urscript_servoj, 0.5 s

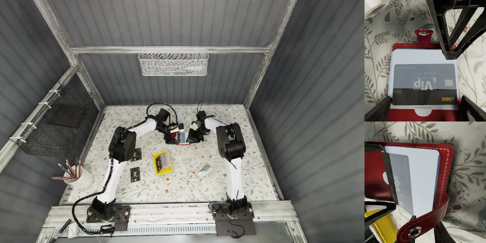R joints 13 127 90 -45 -33 15, 404 -110 22, -3 56 -83, 0 -83 -56, 20. L joints -27 141 112 -40 34 57, 439 -30 23, -1 -63 -77, -100 1 0, 93. Camera -124 -59 886, 63 -1 -78, -2 -100 -1
servoj([0.2331, 2.2189, 1.5760, -0.7927, -0.5739, 0.2659]) # right
rq_move(201) # right
servoj([-0.4783, 2.4656, 1.9532, -0.6932, 0.5979, 0.9887]) # left
rq_move(6) # left

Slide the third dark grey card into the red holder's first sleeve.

servoj([0.2427, 2.2184, 1.5566, -0.7755, -0.5462, 0.2635]) # right
rq_move(199) # right
servoj([-0.4388, 2.4333, 1.8845, -0.6357, 0.7068, 1.0101]) # left
rq_move(45) # left
